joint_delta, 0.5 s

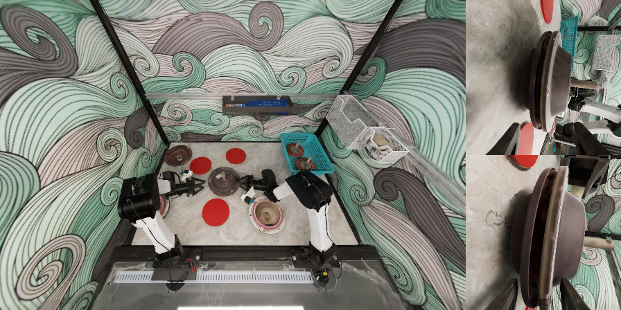R joints 28 126 49 56 -44 -105, 360 22 50, 27 93 -26, 6 25 97, 41. L joints 16 110 45 -9 74 -17, 337 234 69, 35 -90 -26, 9 -24 97, 57. Camera -55 60 795, 65 0 -76, 0 -100 0

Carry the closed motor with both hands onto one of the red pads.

R500500500500500500499 L492504492540499461501
